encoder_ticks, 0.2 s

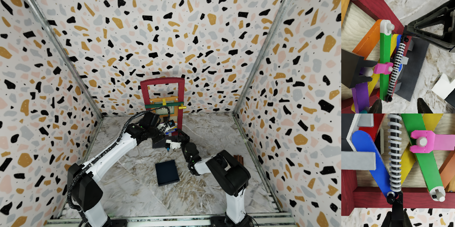R joints 32 114 45 70 18 -92, 454 -80 163, 97 25 1, -2 3 100, 11. L joints -34 105 98 -43 0 38, 411 27 225, 53 -37 -76, -83 -39 -39, 40. Camera -43 -27 865, 68 0 -73, -2 -100 -2
2412,3341,2558,2839,2253,999,11,1660,3248,3166,1563,2049,2479,40

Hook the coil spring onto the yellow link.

2388,3357,2553,2836,2286,1020,0,1660,3248,3166,1563,2049,2479,40
